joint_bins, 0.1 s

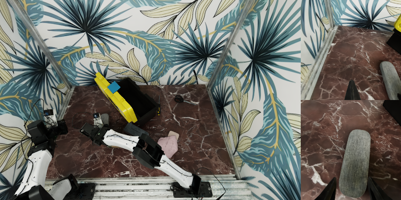R joints 65 145 125 -35 32 38, 333 216 73, 67 23 -71, 30 -95 -3, 51. L joints 27 59 33 -4 20 5, 323 400 187, 87 7 -48, 12 -99 7, 0. Camera -86 -82 925, 60 -1 -80, -1 -100 0

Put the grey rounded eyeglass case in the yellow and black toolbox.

128 128 128 129 128 128 138 129 125 127 128 127 131 0
